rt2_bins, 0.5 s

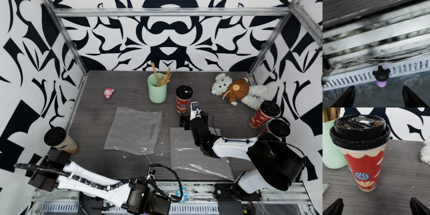R 354 -110 113, 94 9 -34, 11 -99 3, 88. L -45 108 71, 4 0 -100, -27 -96 -1, 61. Camera -87 41 854, 54 0 -84, 1 -100 0

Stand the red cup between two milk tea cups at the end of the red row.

0 129 129 128 128 128 129 0 125 126 128 127 130 126 83
